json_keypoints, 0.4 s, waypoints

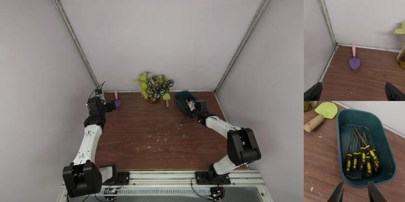R 440 -243 121, 75 5 -66, 29 -92 27, 39. L 401 367 277, 90 14 -42, 15 -99 0, 93. Camera -126 50 897, 65 1 -76, 0 -100 -2
{"right": {"points": [349.5, -249.1, 200.1, 431.5, -216.5, 113.6, 448.4, -270.3, 129.2]}, "left": {"points": [293.2, 350.2, 327.0, 409.4, 311.0, 276.5, 392.5, 422.4, 277.0]}}

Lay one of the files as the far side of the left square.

{"right": {"points": [363.5, -234.1, 194.0, 433.2, -199.5, 98.2, 456.0, -250.0, 113.8]}, "left": {"points": [293.3, 350.2, 327.5, 408.1, 309.8, 275.1, 391.9, 421.2, 274.7]}}
